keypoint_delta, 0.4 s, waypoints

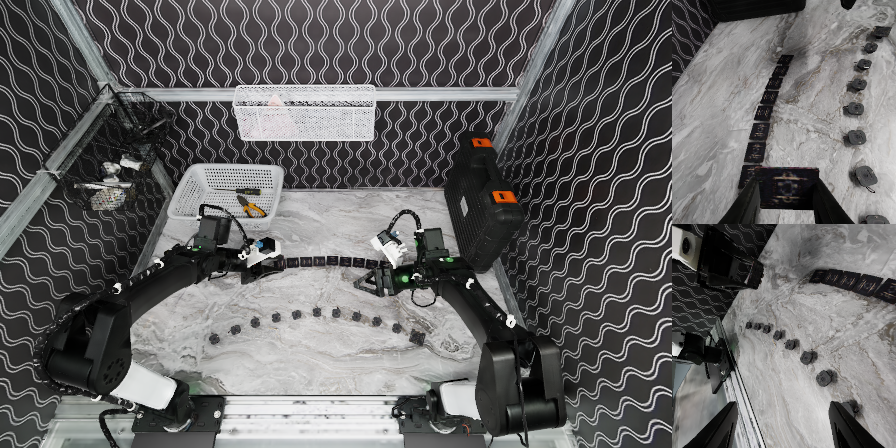R 69 704 386, -86 48 15, 47 68 56, 66. L -156 725 451, 81 54 24, 16 20 -97, 37. Camera 879, 0 78 63, 100 0 0

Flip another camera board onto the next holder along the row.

R462495535495413486450444486 L518483489533427490542411475
